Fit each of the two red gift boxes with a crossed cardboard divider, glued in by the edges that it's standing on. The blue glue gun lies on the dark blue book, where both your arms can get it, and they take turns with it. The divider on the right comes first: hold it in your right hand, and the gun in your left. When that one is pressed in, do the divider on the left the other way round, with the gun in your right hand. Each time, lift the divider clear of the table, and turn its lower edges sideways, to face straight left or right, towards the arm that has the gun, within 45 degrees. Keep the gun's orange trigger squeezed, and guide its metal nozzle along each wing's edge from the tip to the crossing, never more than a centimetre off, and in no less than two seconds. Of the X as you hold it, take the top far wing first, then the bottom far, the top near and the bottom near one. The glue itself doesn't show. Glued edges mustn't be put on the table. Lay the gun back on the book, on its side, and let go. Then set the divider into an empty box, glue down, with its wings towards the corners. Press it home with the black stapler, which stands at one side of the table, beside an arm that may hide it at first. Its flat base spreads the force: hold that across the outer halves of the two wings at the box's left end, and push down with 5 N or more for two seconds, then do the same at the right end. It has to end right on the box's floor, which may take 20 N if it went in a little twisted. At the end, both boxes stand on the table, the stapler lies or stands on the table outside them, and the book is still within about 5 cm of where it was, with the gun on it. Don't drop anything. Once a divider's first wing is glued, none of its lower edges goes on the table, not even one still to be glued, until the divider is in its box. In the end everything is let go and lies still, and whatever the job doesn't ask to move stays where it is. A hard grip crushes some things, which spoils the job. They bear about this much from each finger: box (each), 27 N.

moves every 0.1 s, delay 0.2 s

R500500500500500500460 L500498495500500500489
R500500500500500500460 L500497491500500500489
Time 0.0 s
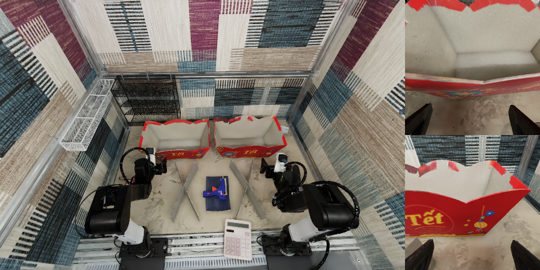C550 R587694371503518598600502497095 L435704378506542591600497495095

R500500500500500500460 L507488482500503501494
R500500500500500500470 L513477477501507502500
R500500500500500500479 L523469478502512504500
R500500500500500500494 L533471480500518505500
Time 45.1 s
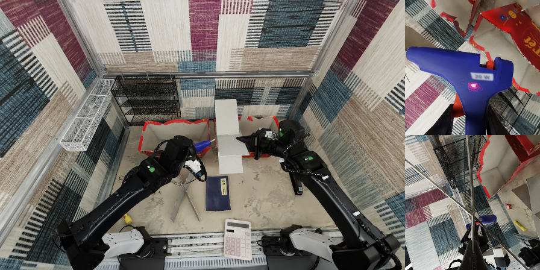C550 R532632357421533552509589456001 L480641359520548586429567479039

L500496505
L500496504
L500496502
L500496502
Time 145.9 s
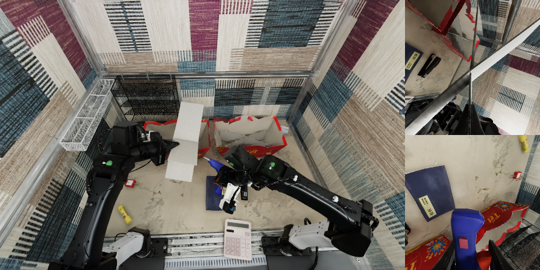C550 R512661322448583520417445508039 L476627347573543553520412544002

R504515447487491500490
R503514450488491499490
R502514451488491499490
R501513453488492498490
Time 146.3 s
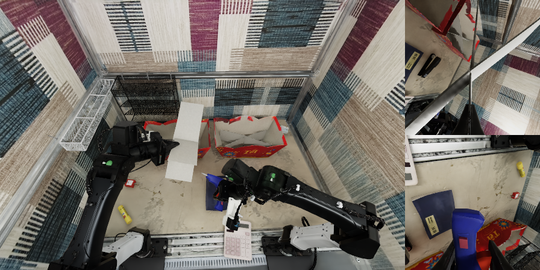C550 R512665308447584507415447504039 L476627347573543553520412544002

R502512461489493498490
R502509469490495498490
R501506485493498499490
R499504495495500499490
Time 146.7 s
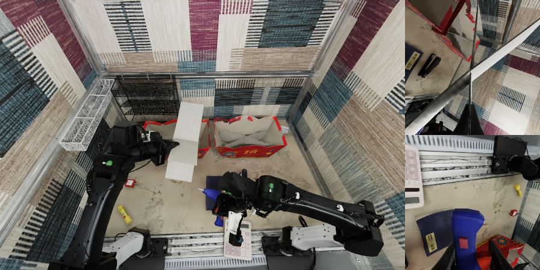C550 R511668297448585497415448499039 L476627347573543553520412544002

R492501507498502500490
R485498516501502502490
R484495518502502503490
R485493517503502504490
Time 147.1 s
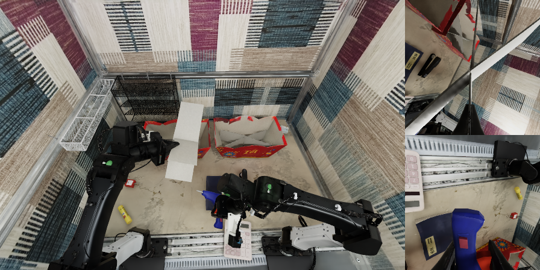C550 R510668297449586495414449500039 L476627347573543553520412544002

R491494510503501504490
R494496506502501503490
R497498503
R498498502
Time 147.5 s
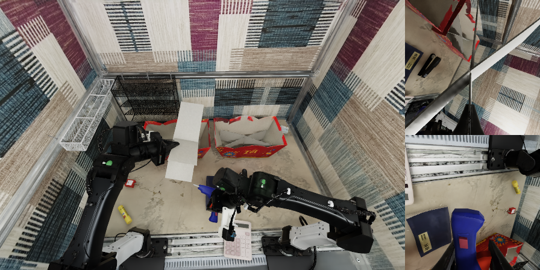C550 R506667301447585498415447500039 L476627347573543553520412544002

R498499502
R498499501
R499498503
R499499504
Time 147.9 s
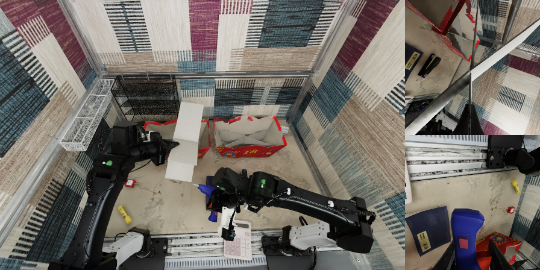C550 R506667301446584499416446500039 L476627347573543553520412544002

R500498507501501501490
R499497509501502501490
R498496512502502502490
R497494515503503502490
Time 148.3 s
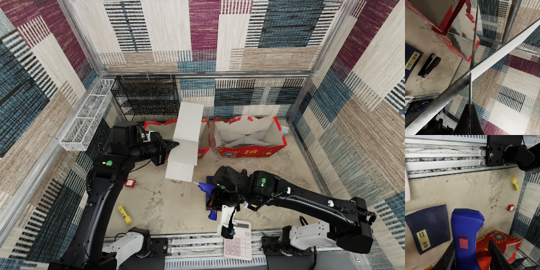C550 R506667303446584500416446501039 L476627347573543553520412544002

R497494517503503502490
R497494517503503502490
R497494518504504502490
R497494517504504502490
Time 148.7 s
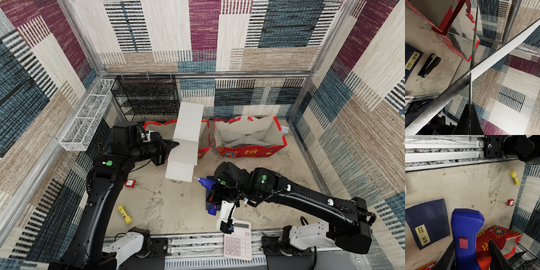C550 R506666308445583504417445503039 L476627347573543553520412544002

R497494518504503502490
R497494519504503502490
R497494519504503502490
R496493518504503502490
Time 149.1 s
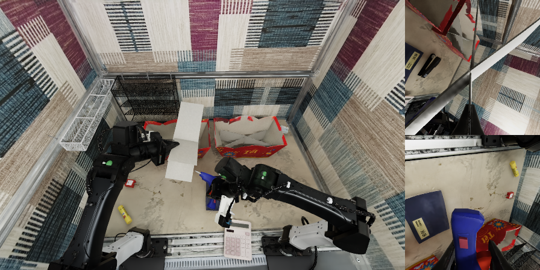C550 R505664313444582509418443505039 L476627347573543553520412544002

R496493518504503502490
R497492519504504502490
R497493520504504502490
R498493519504503502490
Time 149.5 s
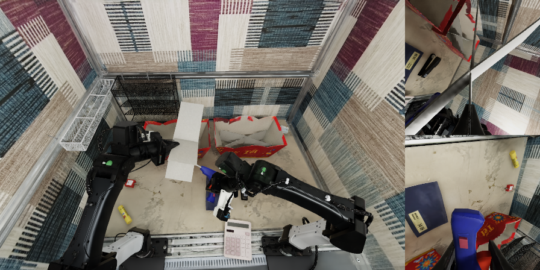C550 R505663318443581514419442506039 L476627347573543553520412544002

R497492519504503502490
R497492519505503502490
R497491520505503502490
R497492520505503502490
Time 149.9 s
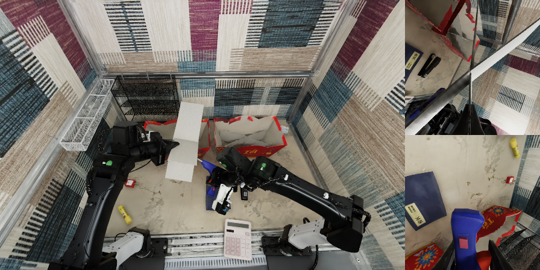C550 R505662324443580519419441508039 L476627347573543553520412544002

R498492520505503502490
R497492520505503502490
R498492519504503502490
R497492518504503502490
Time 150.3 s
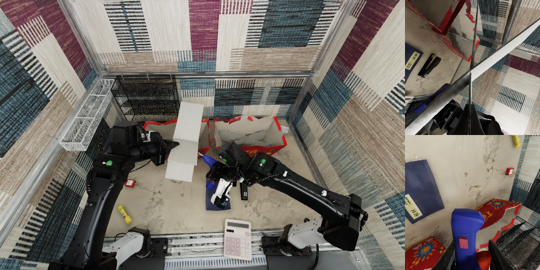C550 R505660329443579524420440508039 L476627347573543553520412544002

R497493515504503502490
R497494513504502502490
R498494512503502502490
R498494513503502502490
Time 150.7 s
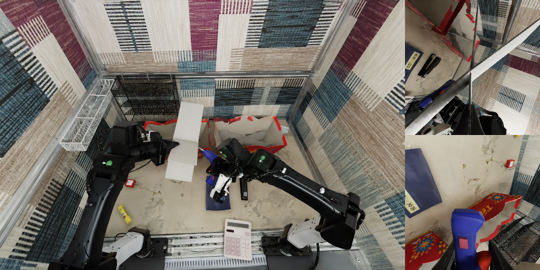C550 R505659334444578527421440509039 L476627347573543553520412544002

R498494510503501502490
R497494509503501502490
R497495509503501501490
R497495508503501501490
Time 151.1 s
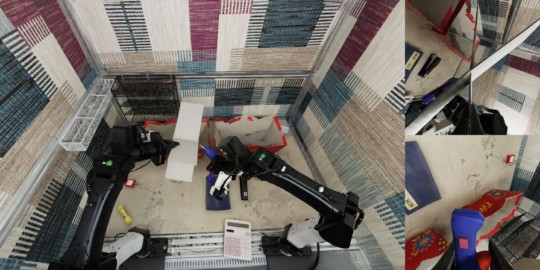C550 R506659336444577529421439510039 L476627347573543553520412544002

R497496507
R498496505
R498496504
R497496504
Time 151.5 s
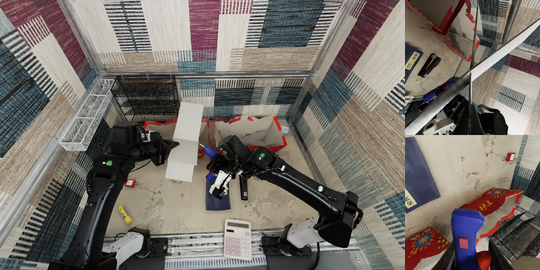C550 R506659338444577531421439510039 L476627347573543553520412544002

R497496504
R497496503
R498497502
R499498501
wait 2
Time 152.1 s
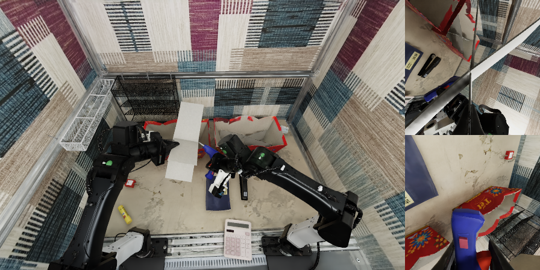C550 R505658338443576532422438509039 L476627347573543553520412544002

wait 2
R503501499
R507501499
R515505499498501500490
R523509497497502500490
R521516494493506501490 L499501502502502501499
R515520490489509502490 L498503505503503503499
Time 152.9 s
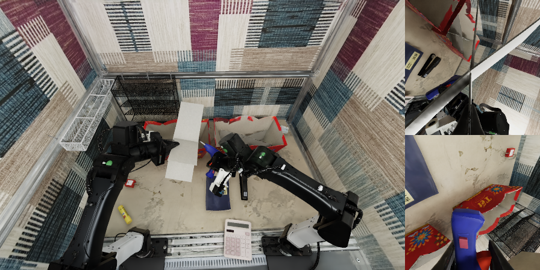C550 R507658340444576533422438510039 L476627347573543553520412544002

R506523491486512503490 L496507511507507507499
R503525493484515504490 L494511518509510511499
R503527494483516504490 L492513524512513514499
R502530494482517503490 L492512524515515516499
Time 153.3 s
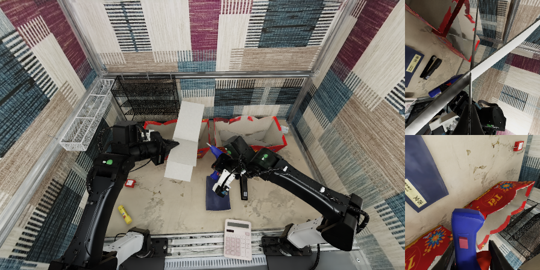C550 R511663340447578533423439521039 L475628348573544553524412540002

R502533494482518502490 L492511521517517516499
R501535494481518502490 L492511520517518517499
R501535494481519502490 L491511520517519517499
R501535494481519502490 L491512520517519516499
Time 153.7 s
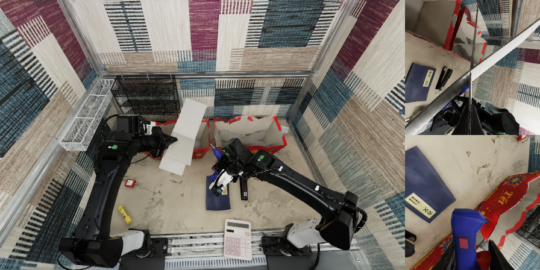C550 R511669340450581532430441541039 L472633357572549550542413526002

R502535494481519501490 L491513519517519516499
R503535493481519501490 L491514518516519516499
R503535493481519501490 L491513519516519516499
R503535492481519501490 L490513519516519516499
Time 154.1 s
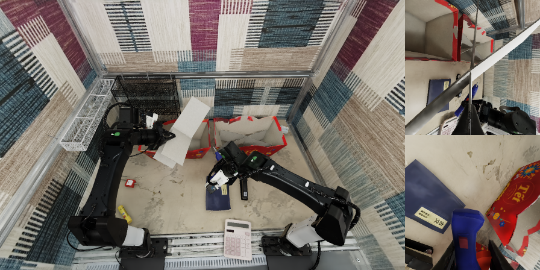C550 R511676341454584529440447560039 L469638365571553547558419504002

R502535492481519501490 L490515519516519515499
R502535491481519501490 L490516519515519515499
R503535490481519501490 L489517519515518515499
R504535489480519501490 L489516520515518515499
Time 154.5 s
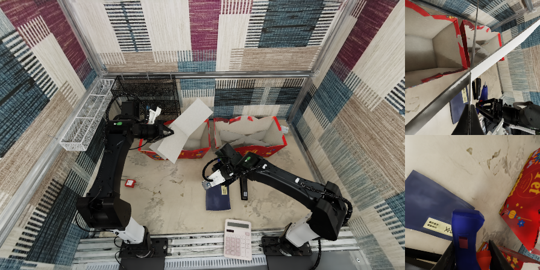C550 R510684342458587526453455576039 L466642373569557544569430481002

R504535489480519501490 L488517519515518516499
R503535489480519501490 L487517520515518516499
R503535488480519500490 L486519520514517517499
R503535487480519500490 L485520520514517517499
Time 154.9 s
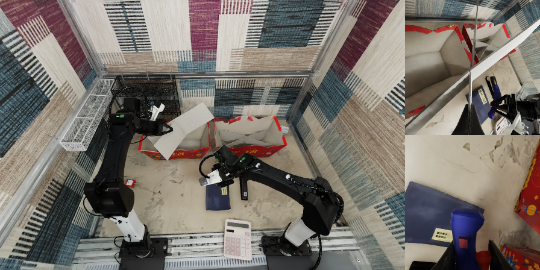C550 R510691343461589522469465588039 L463646380569560542573445458002

R504535487480520500490 L485521520513517517499
R505535486480520500490 L484521519513517517499
R505537486480520500490 L484522519513517517499
R504539485480519500490 L484522518512517517499
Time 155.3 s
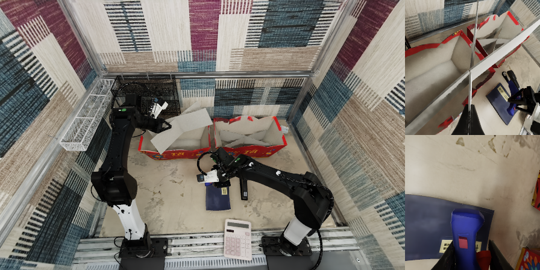C550 R509698344463591518484475595039 L460650387567563541571463441002

R503539485483514499490 L485522517512516516499
R503535485486510499490 L486521515510515515499
R503529485489506499490 L487519510507512512499
R504523485491503500490 L488516508505510510499
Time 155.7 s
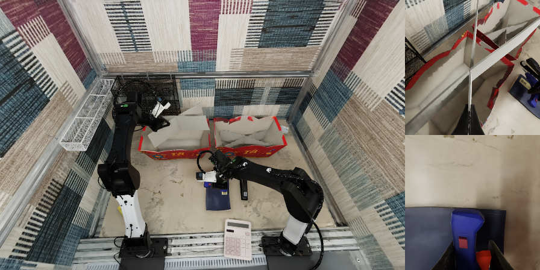C550 R509708345466593513502487599039 L456655396563566541563487424002

R504520484492502500490 L490515505503508509499
R505518483492501499490 L491514504502507508499
R505518483491501498490 L492514504501506507499
R506518483491500498490 L492515503500505506499
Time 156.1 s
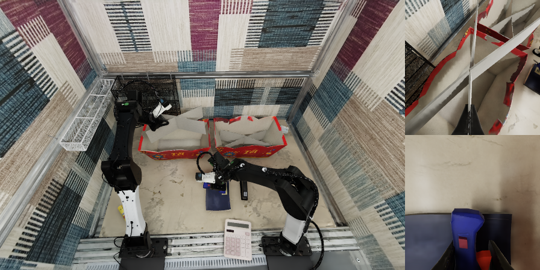C550 R508712345465593513506488599039 L453658400560568541556501417002

R506519483491500498490 L492515503500505505499
R506519482492500498490 L492515502500505505499
R506517482492500498490 L492513501499503504499
R508515481492500498490 L493511499497502503499
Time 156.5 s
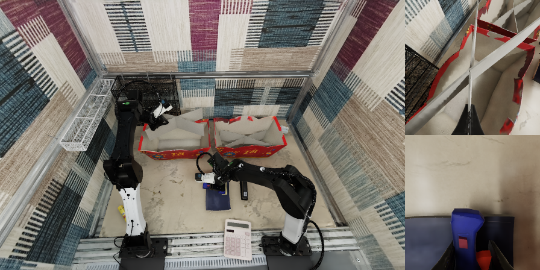C550 R507714345465593513506489599039 L452660402559569542550509414002

R509514482492500498490 L494510497496501501499
R509513482492500498490 L495510497496500501499
R508512481492500498490 L495512495494499500499
R508512481492500498490 L496512495494499500499
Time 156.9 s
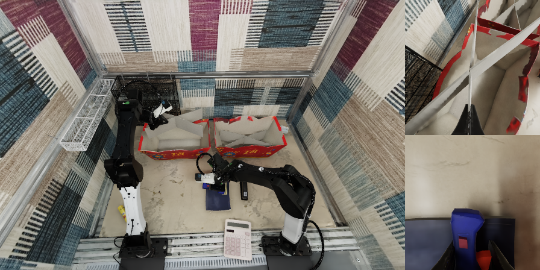C550 R507715346465593513506489599039 L451660404559569542548513413002

R507510484492500498490 L496511496495499500499
R508509485493500498490 L498510497496500500499
R508509485493500497490 L499508498497500500499
R508509485493500497490 L500504499
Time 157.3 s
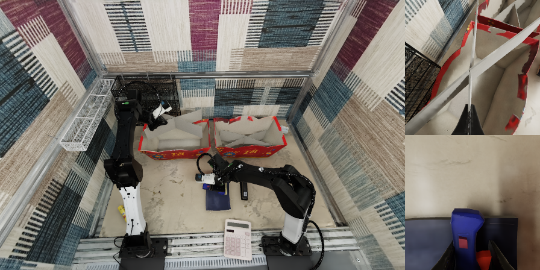C550 R507716345464593512507490599039 L450661403558570541548510413002

R507510486493500496490 L500502500
R508510486494500496490
R508509487494500496490
R508509487494499496490
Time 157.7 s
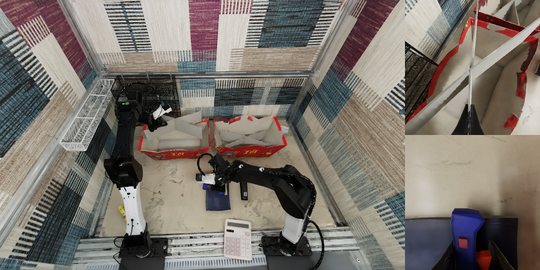C550 R507716345463592512507490599039 L450662402558571539548509413002

R507509487494499496490
R507509487494499496490
R507509488494499496490
R507509488495500496490
R507509489495500496490
R507509489495500496490
R507509489495499496490
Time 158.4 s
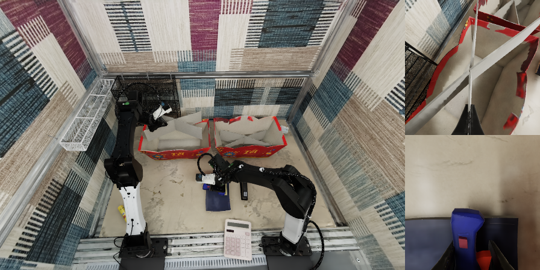C550 R507716344463592511508491599039 L450663402558571539548508413002

R507509489495499496490
R506509489495499496490
R507509489495499496490
R507509489495499496490
R507509490496499496490
R507509490496499496490
R507509490496499496490
R504505495496499496539
R501501500496499496539
R500501501496499496534
R495494508
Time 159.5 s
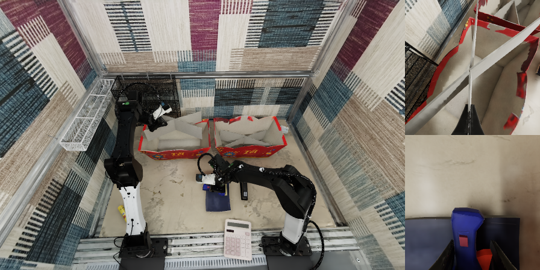C550 R508717343465593508507494600059 L450663402558571539548509413002

R495483511504500501500
R497475511504500501500
R497476511504500501500
R495477513505500502500
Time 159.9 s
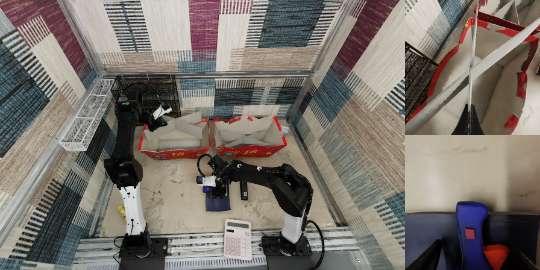C550 R509718341468595502507500600077 L450663402558571539548509413002

R494479513506500503500
R493479514507500504500
R492479514507500504500
R492479514507500504500
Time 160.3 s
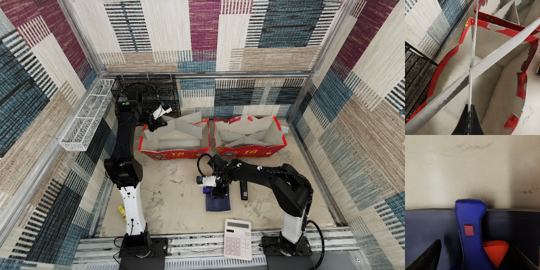C550 R510718340470595500507502600077 L450663402558571539548509413002

R492480514507499504500
R494485512506499503500
R498493508504500501500
R501500505
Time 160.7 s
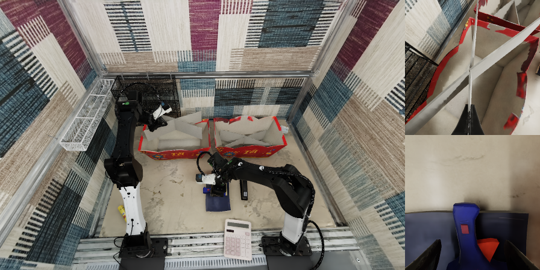C550 R508713342467594504507499600077 L450663402558571539548509413002

R502502504
R502502503
R501502503
R500502502
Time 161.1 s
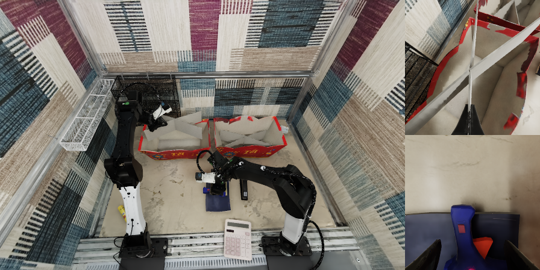C550 R508712343466594505507497600077 L450663402558571539548509413002

hold
hold
hold
hold
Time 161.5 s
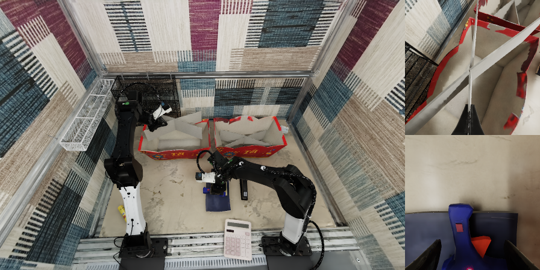C550 R508712343466594506507496600077 L450663402558571539548509413002

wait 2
R501497499 L501503500
R501492499 L500506501499500500499
R503480499 L501515501498500500499
R504469498 L501523502497500500499
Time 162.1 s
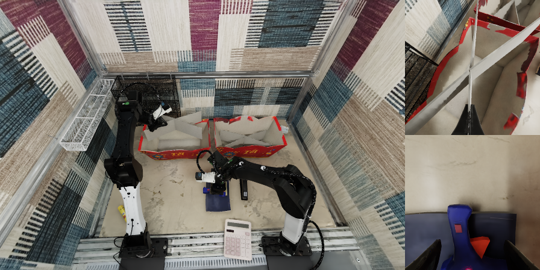C550 R508712344466594506507496600077 L450663402558571539548509413002

R515462499499503500500 L501533503496500500499
R527459498499505500500 L502532504497500500499
R529468497498506500500 L502523505
R535477495497508500500 L502521505501501500499
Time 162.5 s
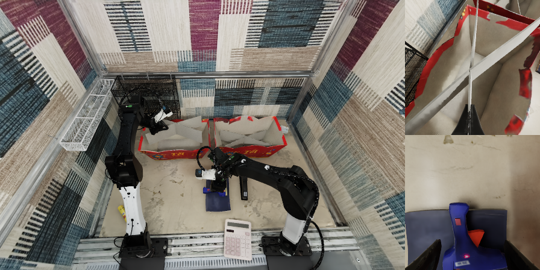C550 R509705345466594508508495600077 L450672402559573534548503412002

R538485493496510499500 L502523505501501500499
R545489492495512499500 L503527504500501500499
R548490491495514500500 L503528502
R548491490495515500500 L503526502
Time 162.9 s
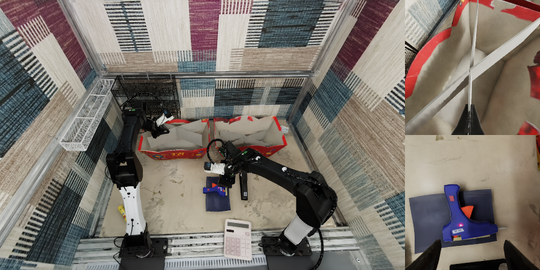C550 R519696347465593512518493598077 L450680404559574533548501412002

R546492490495515501500 L503524502
R545492490495514501500 L503518502
R544492490495514501500 L503514502
R543492490495514501500 L503512501
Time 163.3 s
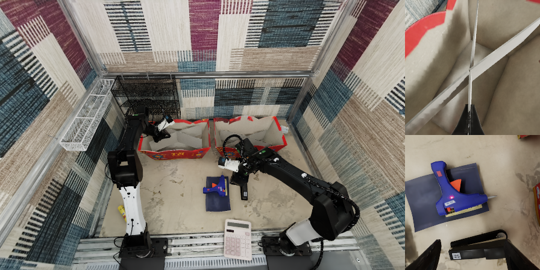C550 R535691348467593518533493594077 L450690404559575531548499412002

R542494489495514502500 L503511500
R542496488495514502500 L503511499
R542497487494514503500 L503511498
R541497487495514503500 L503510498
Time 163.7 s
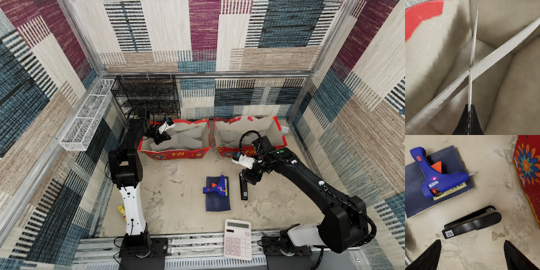C550 R550687349471592525549492587077 L450695404559574532548499412002

R540498488495514503500 L503510498
R539500487496513504500 L503509499
R538500488496512504500 L503509499
R537499488497512504500 L503510498
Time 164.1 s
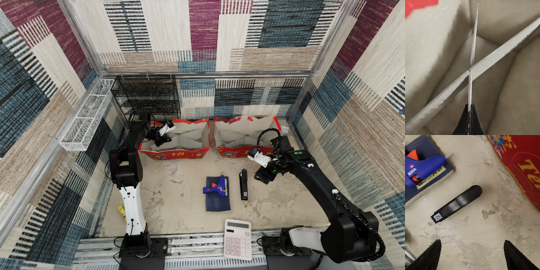C550 R564684349475592530563493577077 L450698404559574532548500412002

R535498489497511504500 L504511497
R534496489498511505500 L504512497
R532494490498511505500 L503511497
R527492492499510505500 L503510497
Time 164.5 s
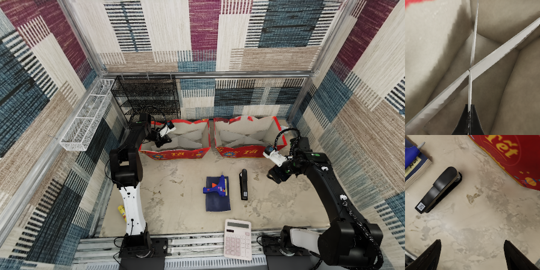C550 R581682349480592535578493562077 L450701405559574533548501412002

R517491495500506504500 L504510497
R512490497501504504500 L504510496
R509491497501504504500 L504511496
R509492497501504504500 L504511495
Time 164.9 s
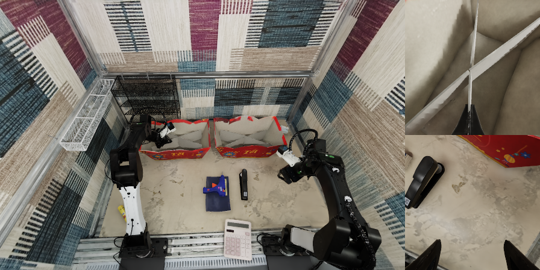C550 R592681347484592537586494551077 L450702405559574534548502412002

R507493497500503504500 L504510496
R504494498500502505500 L504510496
R502495498500501505500 L504510496
R501497499500501505500 L504512495
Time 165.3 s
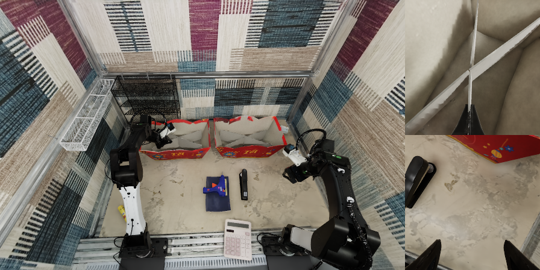C550 R598679347487591539589493546077 L450703405559573534548502412002

R501498499499501505500 L504513495
R501497499499501504500 L504514494
R499498499499501504500 L504514495
R496499499499500504500 L504512495
